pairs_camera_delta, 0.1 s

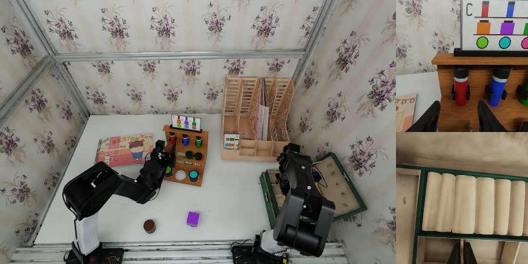R 370 250 819, 33 67 67, 12 67 -73, 2. L -131 58 905, 21 -75 63, 98 15 -14, 46. Camera 873, 0 -65 -76

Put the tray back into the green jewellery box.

R: position x=+11 y=-7 z=+7 rotation rx=+1.5 ry=+0.8 rz=+0.1 grip=-2 | L: rotation rx=+0.1 ry=+0.0 rz=+0.0 grip=+1
